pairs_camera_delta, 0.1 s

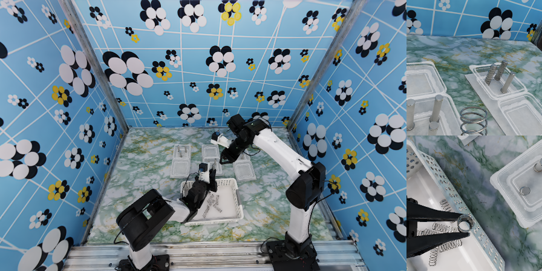R 95 113 790, -45 60 66, 50 -44 74, 35. L 49 177 831, 44 -54 71, 88 12 -46, 15. Camera 878, 1 -66 -75

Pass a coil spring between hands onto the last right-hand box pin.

R: position x=-2 y=+9 z=-2 rotation rx=-2.4 ry=-1.3 rz=-0.7 grip=+1 | L: position x=+4 y=-16 z=-10 rotation rx=+3.0 ry=+1.3 rz=-1.3 grip=-15
